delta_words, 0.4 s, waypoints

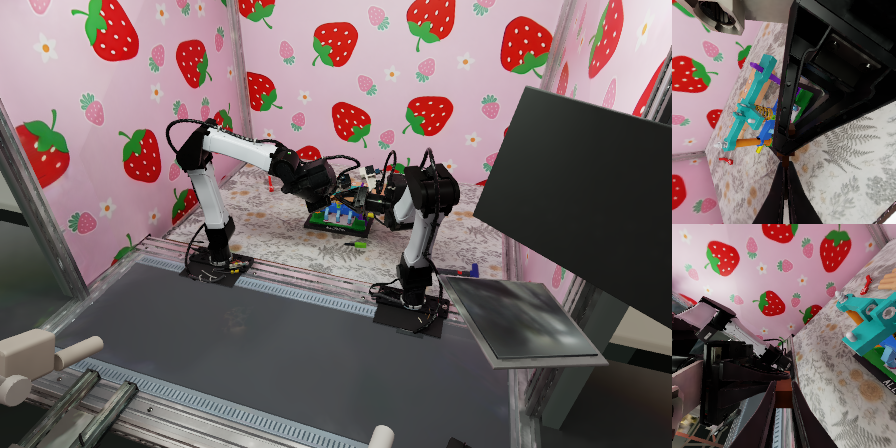R 16 677 1106, -95 -1 30, 19 77 61, 17. L -26 684 1099, 42 65 63, 28 57 -78, 5. Camera 872, 0 58 82, 100 0 0

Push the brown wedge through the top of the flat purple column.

R right 0 tipaway 0 close 16 L right 1 tipaway 0 open 23
